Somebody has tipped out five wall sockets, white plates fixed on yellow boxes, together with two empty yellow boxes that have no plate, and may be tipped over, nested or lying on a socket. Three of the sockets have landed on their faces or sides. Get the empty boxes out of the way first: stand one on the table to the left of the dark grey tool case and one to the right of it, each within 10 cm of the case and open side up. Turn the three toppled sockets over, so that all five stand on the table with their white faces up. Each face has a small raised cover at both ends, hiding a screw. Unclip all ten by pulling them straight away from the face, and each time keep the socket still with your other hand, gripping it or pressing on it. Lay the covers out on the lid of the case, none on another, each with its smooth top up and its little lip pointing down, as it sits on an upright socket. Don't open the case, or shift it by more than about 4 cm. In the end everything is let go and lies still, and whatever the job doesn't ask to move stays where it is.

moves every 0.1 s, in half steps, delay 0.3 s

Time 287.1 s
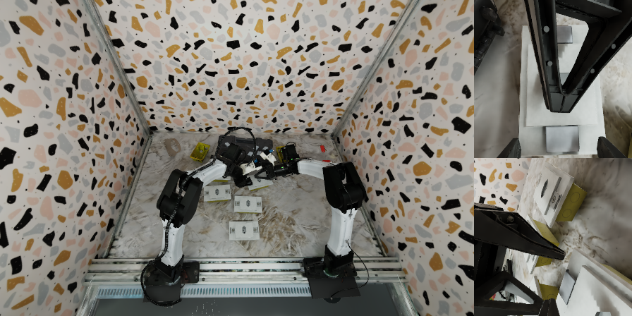C552 R526699375406533490527589538000 L522701371558579518529500404056

L500476496505498498500
L503484499
hold
L501506498
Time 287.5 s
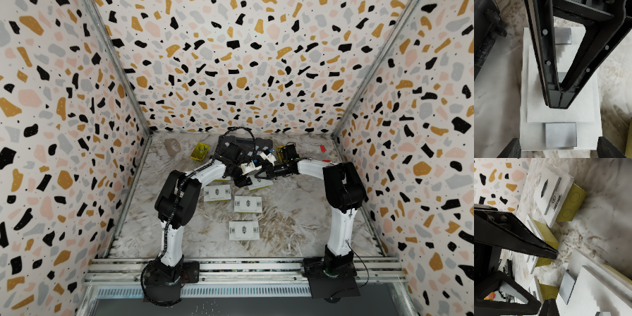C552 R526699375406533490527589538000 L522699371559579520530502405056

L499506497
L498504499
hold
hold
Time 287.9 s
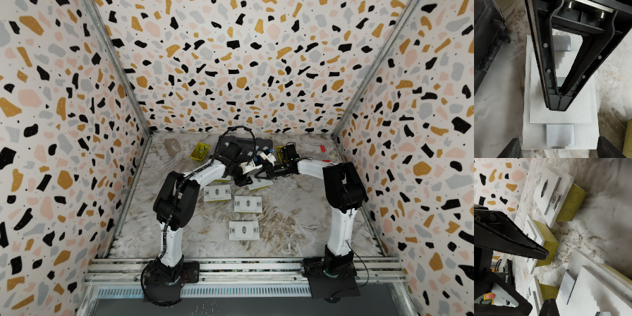C552 R526699375406533490527589538000 L522697371559578521531503405056

hold
R502518507504500501500 L505518504
R500536515507500503500 L510536506503502499500
R500548511506500502500 L511548504
R502558505500500500500 L510558502497502501500
R504544495496500499500 L506560500
R504526495496500499500 L503556499494500504500
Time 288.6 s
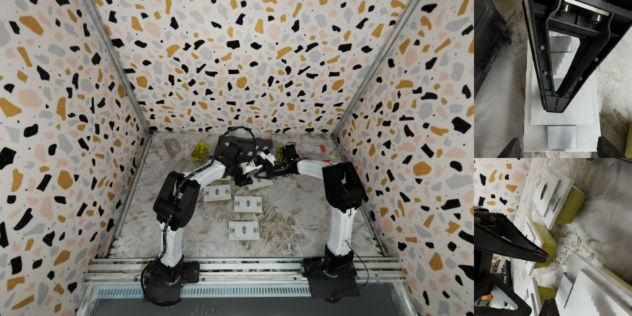C552 R526700376406533490526588539000 L523698371560577522531504405056

R504520495 L497550492493500506500
R503522497 L492546488491498507500
R518556486491504486500 L493540491491498507500
R532588474481508471500 L494536493493500506500
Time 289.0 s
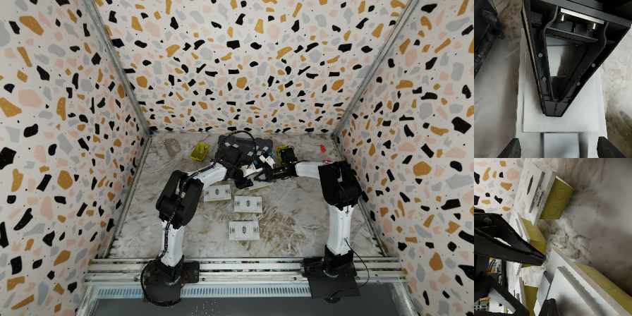C552 R526705375406533490527589538000 L523703371560577522530504405056

R545620462472512457500 L497532497494500504500
R560652451462516442500 L498530495494500504500
R573684439454520430500 L498532495494500504500
R587714427447524417500 L498532495494500504500
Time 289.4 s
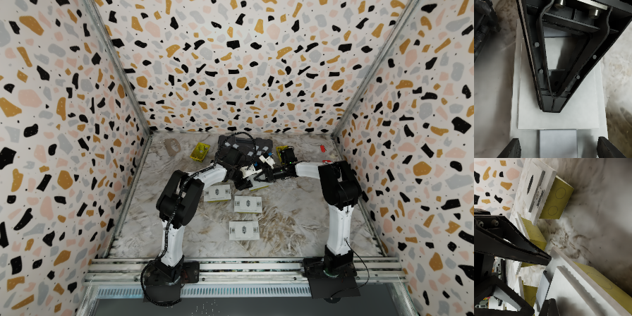C552 R526705375406533490527588539000 L523705370559578522531503405056

R586712428447522417500 L498528495494500504464
R585708430449522418500 L498524495495500502464
R585708430449522418500 L496524494494500504480
R585708430449522418500 L494524493494500504494
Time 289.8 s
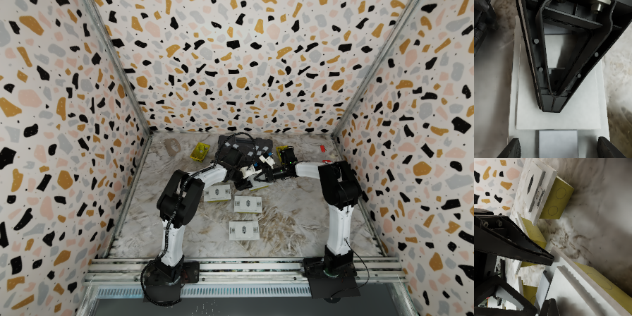C552 R526705375406533490526588539000 L523705370558578521530503405048

R585708430449522418500 L494524493494500504494
R585708430449522418500 L494524493494500504495
R585708430449522418500 L497514497495500502505
R585708430449522418500 L500504500498502499500
R585708430449522418500 L514474508504504491500
R585708430449522418500 L526444517509506482500
R585708430449522418500 L530426522512508479500
R585708430449522418500 L534408528518508475500
R585708430449522418500 L531406531520506478500
R585708430449522418500 L527404534523504479500
R585708430449522418500 L527404534523504479500
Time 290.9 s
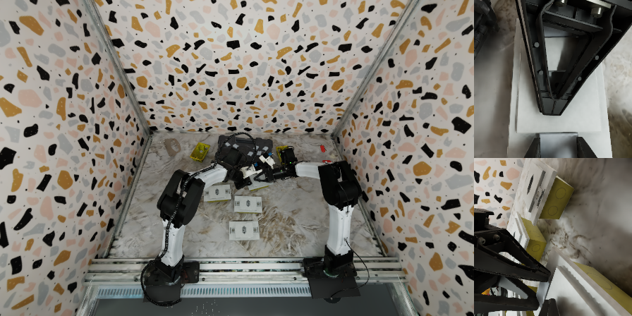C552 R526705375406533490527588539000 L523705370559578521530503405026

R585708430449522418500 L528404532523504479500
R585708430449522418500 L527404534523504479500
R585708430449522418500 L528404532523504479500
R585708430449522418500 L527404534523504479500
R585708430449522418500 L527404534523504479500
R585708430449522418500 L528406532523504479500
R585708430449522418500 L528410532523504479500
R585708430449522418500 L525424529521504480500
R585708430449522418500 L500492500
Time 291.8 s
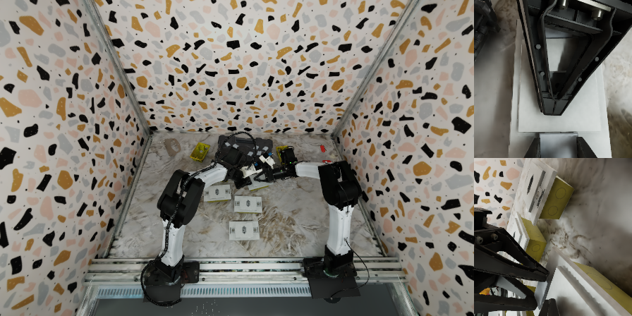C552 R526705375406533490527588539000 L523704371559578521530503405026

R585708430449522418500 L483566478482498512500
R585708430449522418500 L478590474476496518500
R585708430449522418500 L479582477478496517500
R585708430449522418500 L481568484482496514500
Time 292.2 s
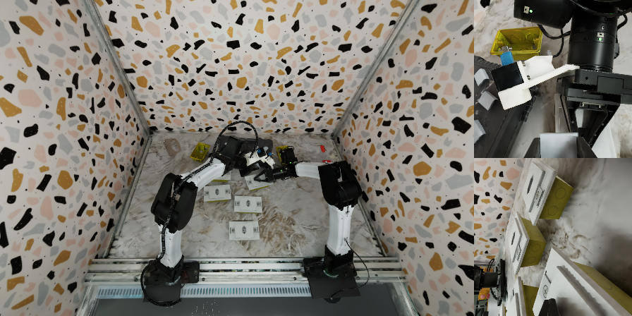C552 R526705375406533490527588539000 L530683378572561533528517406026

R585708430449522418500 L487540490489496511500
R585708430449522418500 L492516499496498505500
R585708430449522418500
R585708430449522418500 L499498504
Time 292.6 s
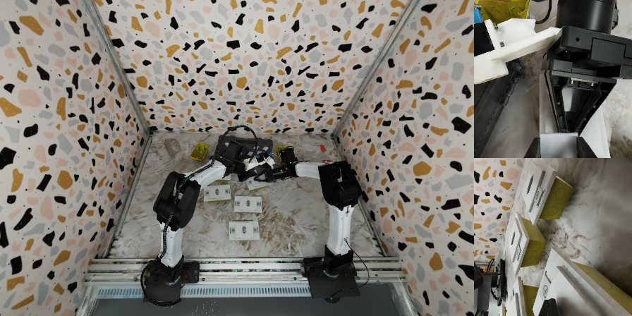C552 R526705375406533490527588539000 L528692374568568527528510405026

R585708430449522418500
R585708430449522418500 L502496501
R585708430449522418500 L502496501
R585708430449522418500 L502496501
R585708430449522418500
R585708430449522418500 L501496503
R585708430449522418500
R564652448461516440500 L485500511496494505500
R542594463474510462500 L469504520491488507500
R522540483488504482500 L439496551487478510500
R500490500499500502500 L417486579487468510500
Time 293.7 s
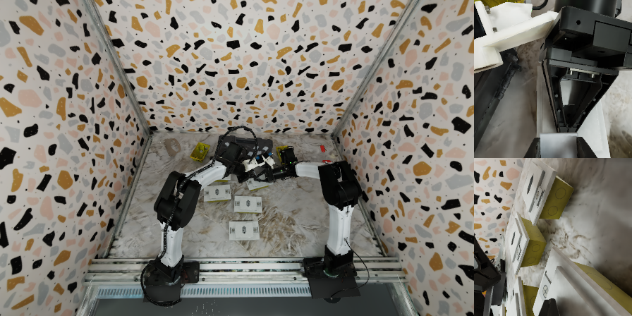C552 R526705375406533490527588539000 L527694374566570527529509405026

R509474493496498500500 L400482602487462510500
R518458486493496497500 L391486608486458509500
R527454480506484496500 L390496610484458509500
R531450482523474496500 L389504607484458509500
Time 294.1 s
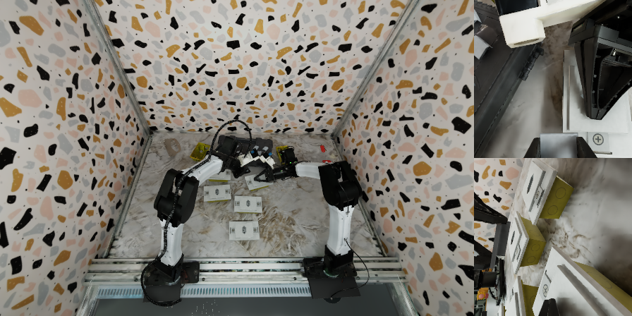C552 R527705375406533490527588539000 L519693383561573530538507408026

R534456485546460492500 L399512598486462508500
R540468481558450488500 L411518590489466506500
R543482483568440486540 L433520573494474504500
R550502481570432485540 L451520560497480501500
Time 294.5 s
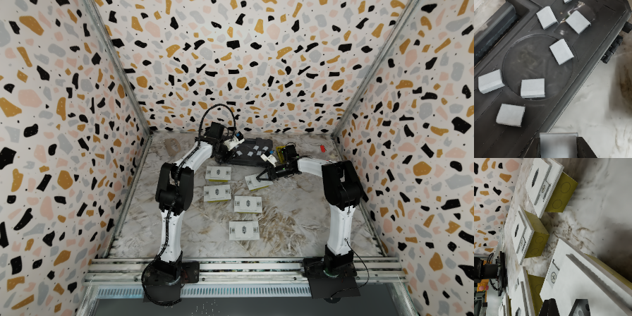C552 R530701375408536485527585544000 L502691403551577540557504418026

R555520485573426484540 L472530538502488501500
R557526486575424484517 L486538529507492498500
R556526490575424484510 L493542517504496500500
R553524495577426485500 L495546507502496501500
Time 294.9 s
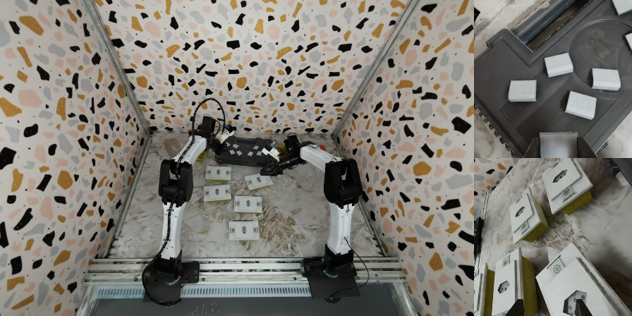C552 R534694377415548478513560579043 L492695415544579544567504426026

R546526497566436485500 L498524506501498498500
R540530501556446488500 L503506503
R528526494533462493500 L504500501501500496514
R519516490516476498500 L504500501501500498514
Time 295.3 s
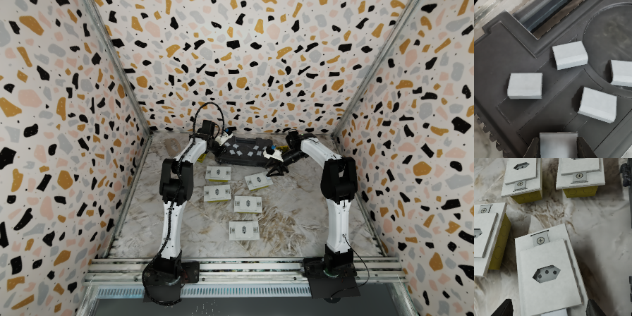C552 R540695380426563475485521597056 L491701416543579544568504427026

R511512489504488500500 L501500503501500498510
R509510488496494499500
R510512487493496497500 L494480493496498499500
R510510487493498497500 L489460483492498499500
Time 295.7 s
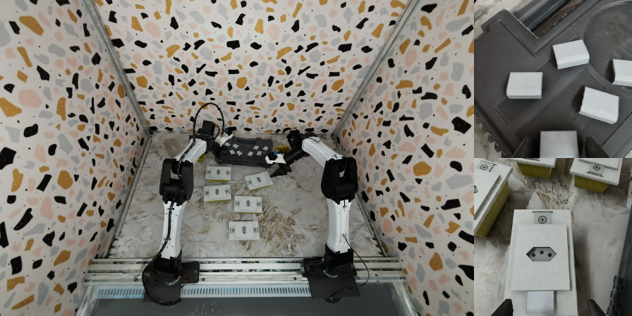C552 R543697381432570477468500595056 L491701416543579544568504427039

R509512488491500496500 L497436475488494493500
R509512488491500496500 L506410474487492489500
R507510488491500496500 L538410459475480475500
R507510488490500498500 L568412443463472464500
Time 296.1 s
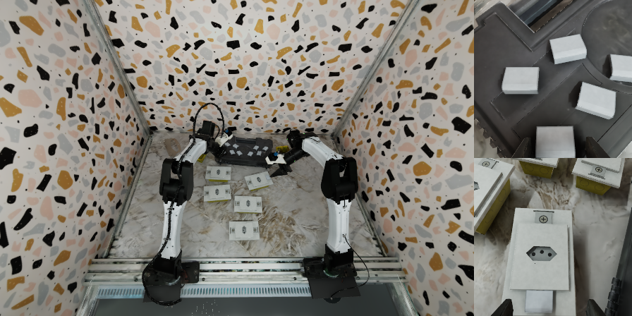C552 R543697381432570477466498594056 L491701414543580542569501427040

R504506491492500499500 L605428414444460452461
R501504496 L640438396430454443461
L658444392426452437482
R499496502 L660450397426452432500
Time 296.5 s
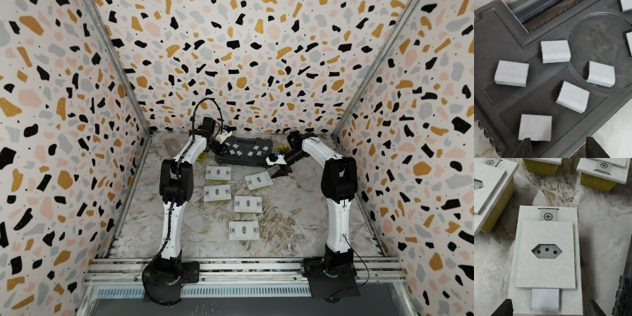C552 R544698380433570475466501594056 L494696410546582535576485437029

R499494504 L651462406427452435500
R499496504 L644466412429454436500
R499496504 L626470419438462444500
L613470426448470452500
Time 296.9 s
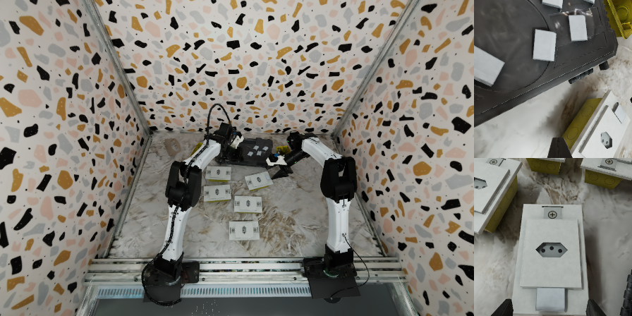C552 R545699379433569473466504594056 L518694395561578517578446467000

L578474444466480467500
L549478457478486479500
L525468480491492486500
L514458492500496489500
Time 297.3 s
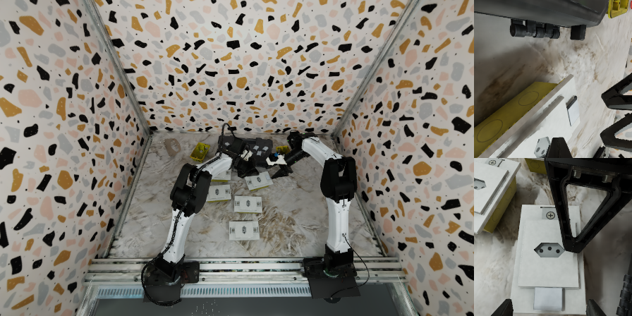C552 R544699379433569474466503594056 L535701381573568504568427504000

L513450501506500490500
L511452500506502490500
L510452497506502490500
L510454497507502492500
